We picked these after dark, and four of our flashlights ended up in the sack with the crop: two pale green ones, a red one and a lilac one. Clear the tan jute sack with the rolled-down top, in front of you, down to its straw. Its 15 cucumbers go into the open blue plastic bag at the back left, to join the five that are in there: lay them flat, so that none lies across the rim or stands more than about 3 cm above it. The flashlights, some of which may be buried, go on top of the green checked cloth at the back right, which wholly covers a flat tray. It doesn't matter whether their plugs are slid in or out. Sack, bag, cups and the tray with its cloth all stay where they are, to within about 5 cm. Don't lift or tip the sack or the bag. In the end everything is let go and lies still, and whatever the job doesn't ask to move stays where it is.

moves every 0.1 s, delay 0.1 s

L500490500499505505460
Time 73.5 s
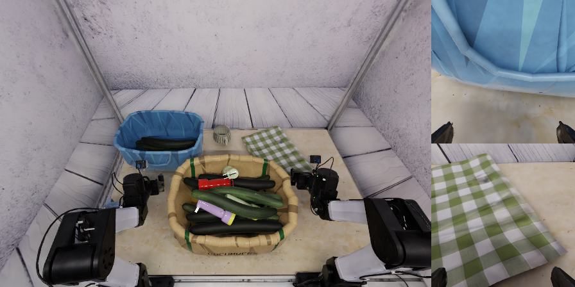C549 R595684372503544590600501496089 L428685365492547588600500509088

L500480500498511510460
L501463501498519517478
L501446504499526522500
L504442505498531526500
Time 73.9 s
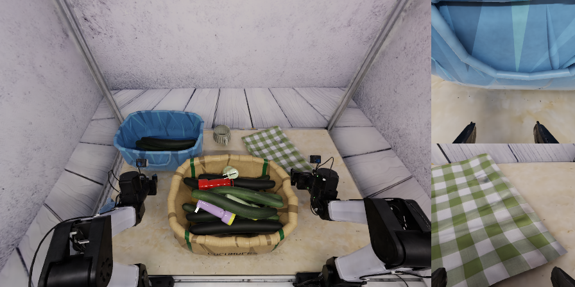C549 R595684372503544590600501496089 L427680365496549587600509500048

L507448501494533528500
L511457500491534528500
L513461500490535528500
L514462503490535528500
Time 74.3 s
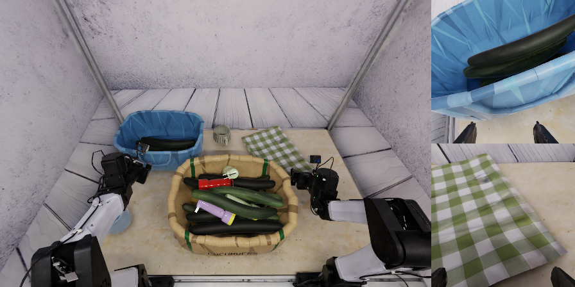C549 R595684372503544590600501496089 L427660369507550587589536473048

L513464506490535528500
L514471511489535528500
L515474512488534528500
L517476515489534528500
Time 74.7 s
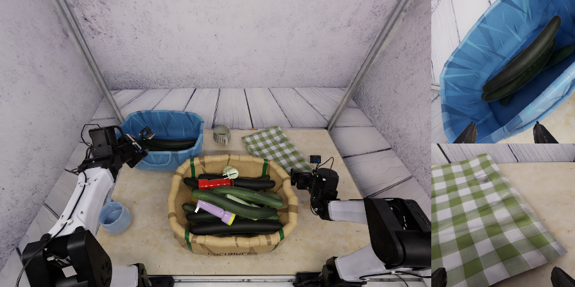C549 R595684372503544590600501496089 L428643376516558580562557446048

L518477516489535528500
L519479516489534527500
L517481515489533526500
L514489508488528522500
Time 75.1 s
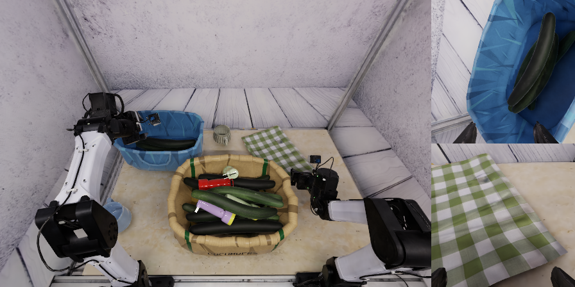C549 R595684372503544590600501496089 L432631388522567571524567430048

L511495501488523519500
L507507490488515512500
L505513483489509507500
L504516481490505503500
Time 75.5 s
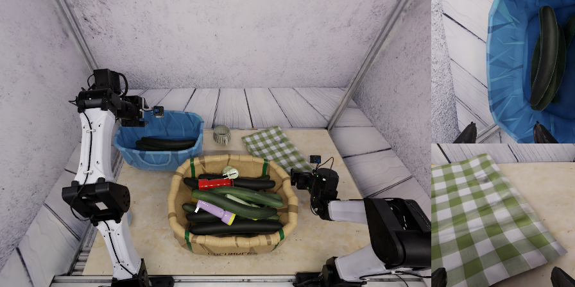C549 R595684372503544590600501496089 L434625394522573564497566425048

L503509488493503501500
L503506491496502500500
L503503494497501500500
L503502496
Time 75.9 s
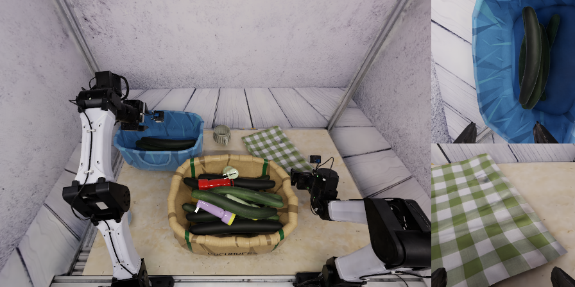C549 R595684372503544590600501496089 L434628391523578559494561421048

L503499497
L502498499
L500497500
L500497501
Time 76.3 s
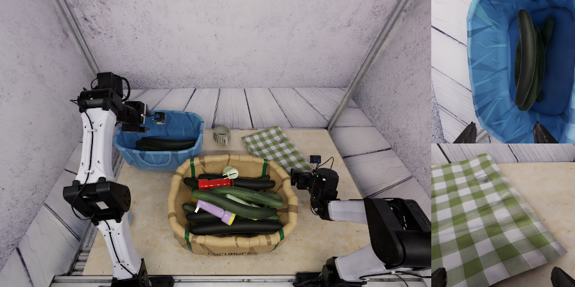C549 R595684372503544590600501496089 L435629390523579557493560420048

L500497501
L500498501
L499498501
L500498501
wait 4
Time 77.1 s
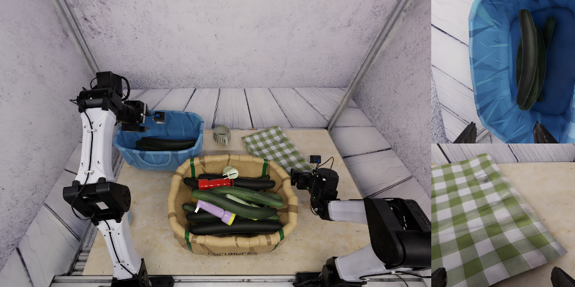C549 R595684372503544590600501496089 L435628390523578558493560420048

L507500493499501499500
L514500486498502499500
L529500471496504499500
L540495459495505500500
L550489447495507500500
L555489442495507500500
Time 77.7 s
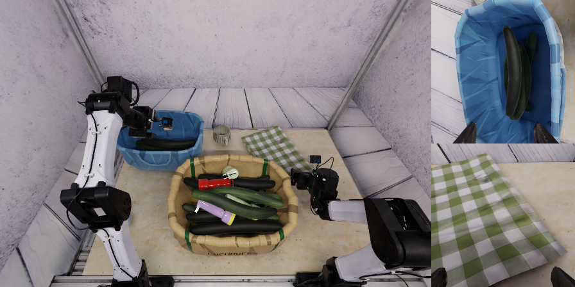C549 R595684372503544590600501496089 L445630382527582551488555417048

L555495437492507500500
L554501436489506500500
L553503437488505500500
L552506436487504501500
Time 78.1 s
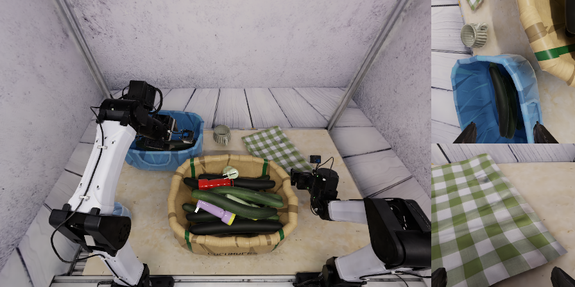C549 R595684372503544590600501496089 L466626364533584544478552417048

L551506435487504501500
L550505434487503501500
L547504436487503502500
L545505438487502502500
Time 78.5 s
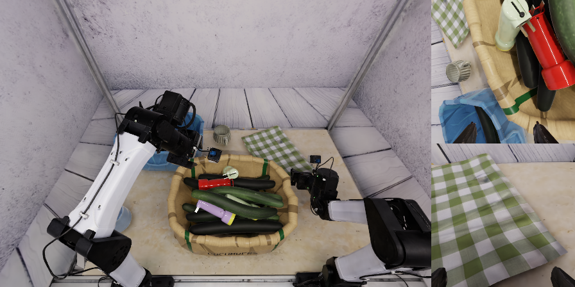C549 R595684372503544590600501496089 L488626344537588531468543416048

L538505447488501502500
L531502455491499502500
L522500468493498501500
L515502478494497502500
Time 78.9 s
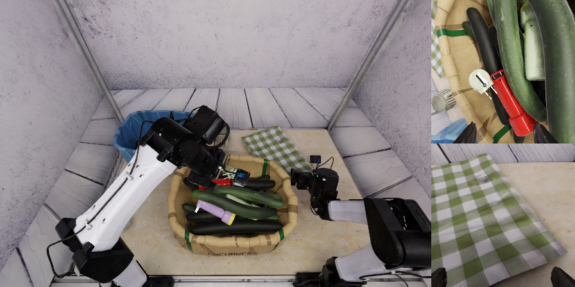C549 R595684372503544590600501496089 L503627327538590520461535415048

L506505489495497502500
L501506496496497503500
L498507499497497503500
L498506500497498503500
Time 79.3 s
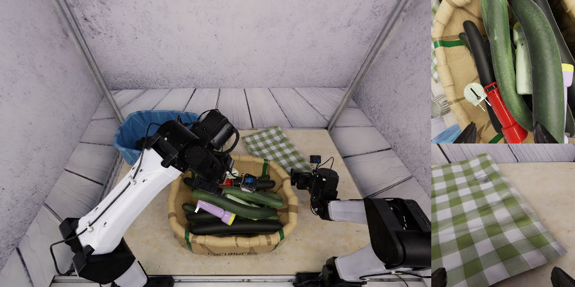C549 R595684372503544590600501496089 L506626323538591518463533413048

L498505500498499502500
L498505500498499502500
L498504500
L499504499
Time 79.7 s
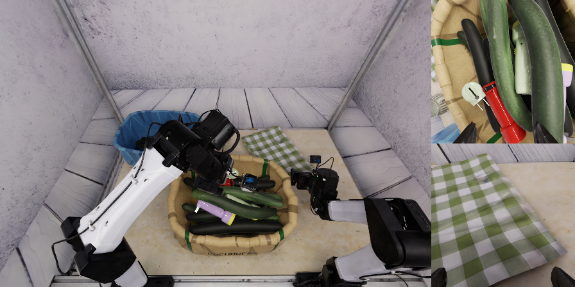C549 R595684372503544590600501496089 L506626323537591517463532413048

L499503500
L499503500
L499502500
hold
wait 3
